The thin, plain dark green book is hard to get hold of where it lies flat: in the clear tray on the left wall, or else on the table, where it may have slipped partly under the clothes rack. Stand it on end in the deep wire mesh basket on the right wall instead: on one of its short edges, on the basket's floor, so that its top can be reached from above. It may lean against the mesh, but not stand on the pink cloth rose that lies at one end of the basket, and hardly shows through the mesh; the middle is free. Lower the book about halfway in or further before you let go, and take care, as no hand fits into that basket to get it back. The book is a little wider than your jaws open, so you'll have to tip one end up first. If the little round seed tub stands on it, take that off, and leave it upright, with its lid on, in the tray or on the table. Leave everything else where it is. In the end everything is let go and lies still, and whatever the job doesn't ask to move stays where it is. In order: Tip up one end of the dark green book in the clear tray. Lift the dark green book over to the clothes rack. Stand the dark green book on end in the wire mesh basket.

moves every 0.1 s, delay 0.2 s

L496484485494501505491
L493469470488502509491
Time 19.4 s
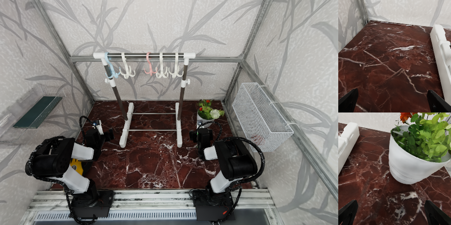C548 R551689381511539591597478498094 L393694381480539590597496523093

L489451461486502513488
L486451458484503514492
L485463458480502514489
L485470456478502514492
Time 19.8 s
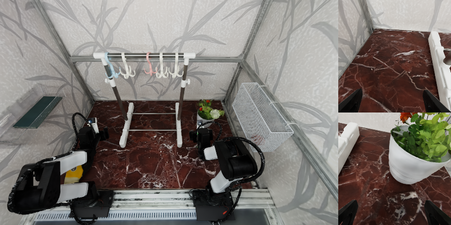C548 R551689381511539591597478498094 L391678374478538590597504523080

L487468457480503513489
L488461458484503512493
L489456460487503512490
L491453461489503511493
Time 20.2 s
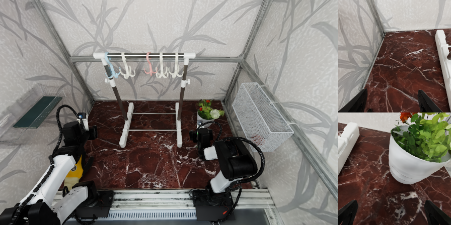C548 R551689381511539591597478498094 L385661363471544585596519522066

L491450462491503511490
L492448463492503511494
L493447464493503512490
L494446465494503512493
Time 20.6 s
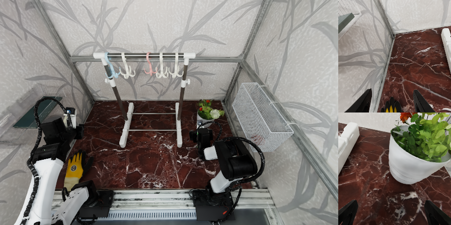C548 R551689381511539591597478498094 L380642353466545583593531521054

L493446467494502512489
L492445468494501512492
L489446473492500512486
L485449477490500512490
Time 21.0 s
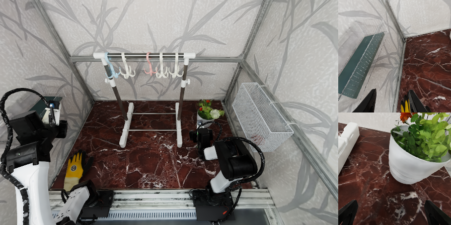C548 R551689381511539591597478498094 L376620342459540582587543523041

L473457483485498510482
L464465487482497508487
L461488493480498502485
L463509496479499497491
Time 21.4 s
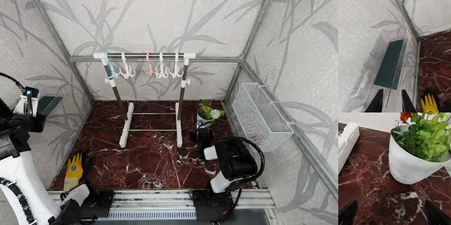C548 R551689381511539591597478498094 L368599336448538577579556526020

L468522496480500494495
L472526494483500491492
L478523491487500492493
L482522492489500492500
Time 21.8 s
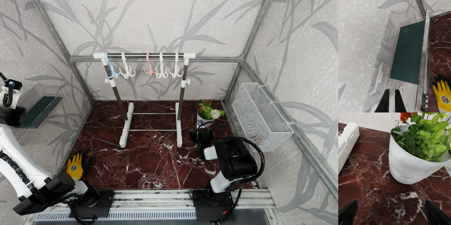C548 R551689381511539591597478498094 L351599336445555563579558519003

L492514495493502494500
L493510498496503497500
L493507499499503499500
L491506501
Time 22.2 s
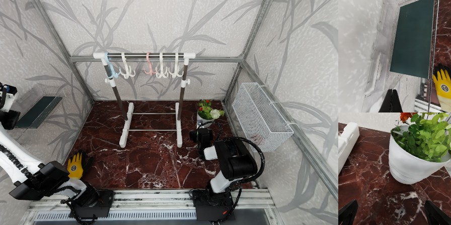C548 R551689381511539591597478498094 L344606334448566555583553515000

L493505503
L492503504
L492502505
L491503504
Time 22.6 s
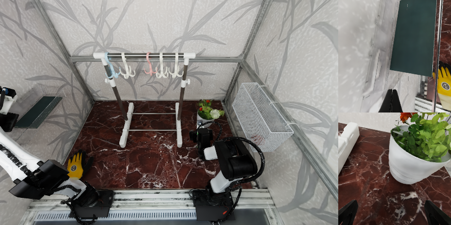C548 R551689381511539591597478498094 L342608333450567554584552513000

L491503504
L490504504
L490503504
L492502505
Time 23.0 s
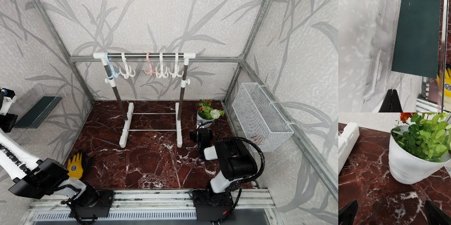C548 R551689381511539591597478498094 L339609333450567555584552513000

L495500504
L498500504
L499500503
L499500503
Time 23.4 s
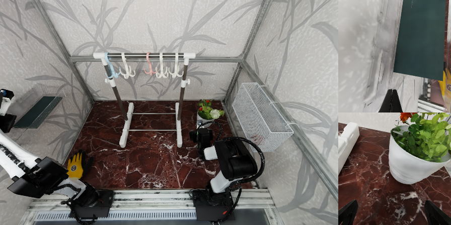C548 R551689381511539591597478498094 L337610333450567555584553513000

L499499502
L499499502
hold
hold
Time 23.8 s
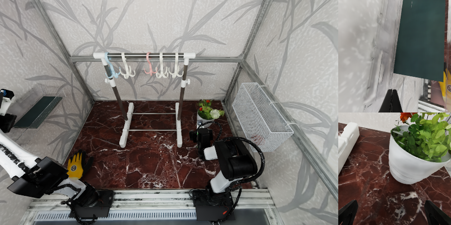C548 R551689381511539591597478498094 L337610334450566556584553513000

hold
hold
hold
hold
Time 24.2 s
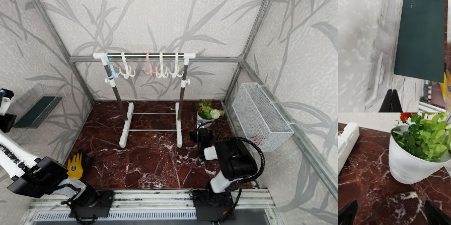C548 R551689381511539591597478498094 L337610334450566556584553512000

hold
L500508499494500498500
L499515499488501497500
L499522498482501496500
L501524496479501495500
L504524493480501495500
L504522491481500494500
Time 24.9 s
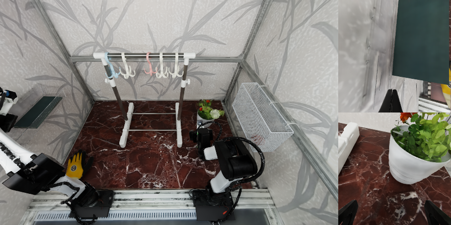C548 R551689381511539591597478498094 L335614335453573551586551506000

L505521490483499493500
L504520491485499493500
L505518491488499494500
L506515491491499495500
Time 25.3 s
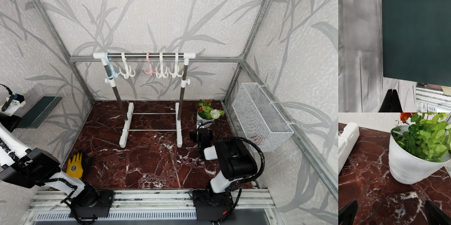C548 R551689381511539591597478498094 L334620336459582539589546498000

L506511492494499498500
L506512494495500498500
L505512495496500499500
L504505495
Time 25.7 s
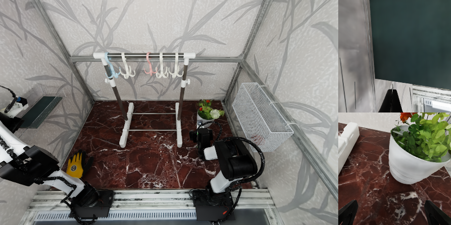C548 R551689381511539591597478498094 L334625335463587533591541495000

L505503497
L505503499
L505504502497502500500
L506504505497504500500
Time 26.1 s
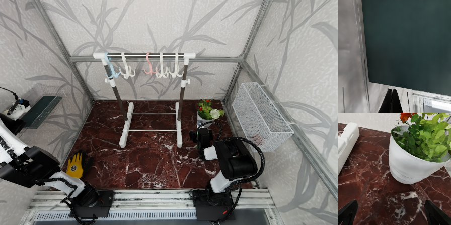C548 R551689381511539591597478498094 L334627335462587533591541495000

L506504511497509502500
L505504516496514503500
L505505519496518504500
L504505521496520504500
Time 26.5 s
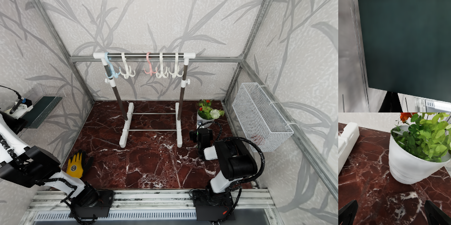C548 R551689381511539591597478498094 L335627337462586534590543490000

L505504523497520504500
L506504525497520503500
L507503525500517501500
L507502524503513500500
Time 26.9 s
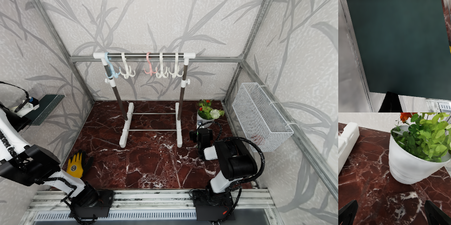C548 R551689381511539591597478498094 L334627342463585538584548474000

L508500522505510498500
L508499527507510497500
L509498532509511497500
L509497535511511497500
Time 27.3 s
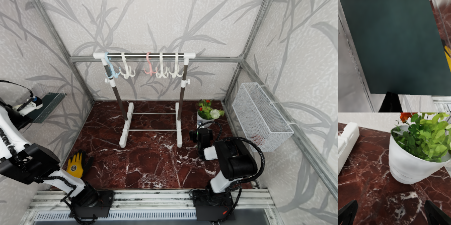C548 R551689381511539591597478498094 L334627345465584540580549467000

L509496538512512497500
L509496538512512497500
L510495541513513496500
L510495544514513496500
L510494547515514496500
L511494549516515496500
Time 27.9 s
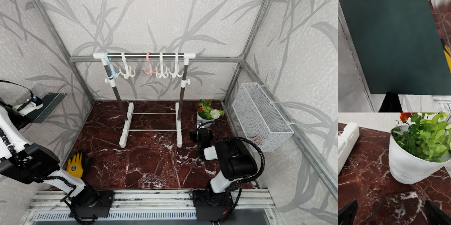C548 R551689381511539591597478498094 L334627345465585540580549466000

L511493549516515496500
L511494549516514496500
L511493549516514496500
L511494549517514496500
L511494549516514496500
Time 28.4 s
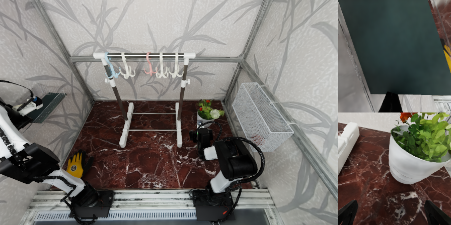C548 R551689381511539591597478498094 L334627345465585540580549466000

L511494549516514497500
L511494549516515497500
L511494549516514497500
L508486551518516500500
L504479553520518502500
L501471555522520505500
L499464557524521508500
L500458557527523512500
L499452556529525516500
L502449554529528519500
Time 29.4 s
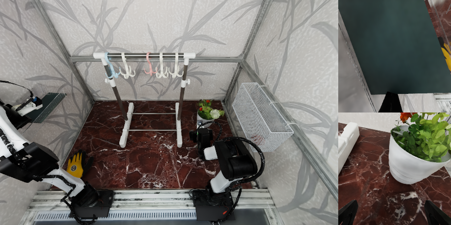C548 R551689381511539591597478498094 L333627345467585540578549461000

L504446552530531522500
L506447550529533524500
L508451547528534524500
L510457544525534522514
